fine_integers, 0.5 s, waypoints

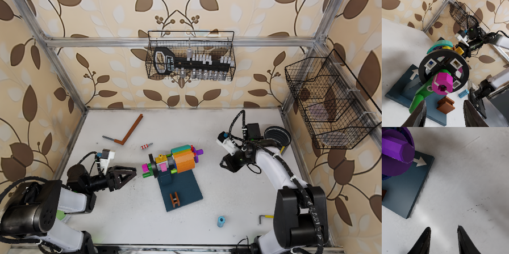R 325 -196 128, 27 48 -83, 69 -70 -19, 33. L 265 165 155, 35 -94 -3, -68 -27 68, 44. Camera -112 -78 901, 63 3 -78, 2 -100 -2
32524,-19599,12795,-25225,-9483,-6147,3269,26509,16469,15510,16319,-3833,9046,4351

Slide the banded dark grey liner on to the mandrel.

32576,-21005,12384,-25901,-9369,-5969,3352,26501,16460,15515,16331,-3822,9047,4330
